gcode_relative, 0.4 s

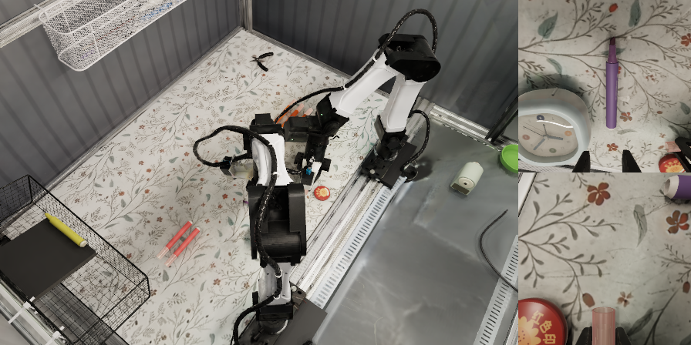R 135 -67 14, -18 49 -85, 94 33 -1, 14. L 192 74 112, 1 -1 -100, 26 -96 2, 24. Camera -95 497 998, 32 -44 -84, -81 -59 0

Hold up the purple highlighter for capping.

T1 G91 G1 X-2.3 Y-2.9 Z22.9 A-0.9 B0.3 C0.0 S0.0
T2 G91 G1 X-0.4 Y-5.8 Z-0.3 A0.0 B0.0 C-0.3 S23.4
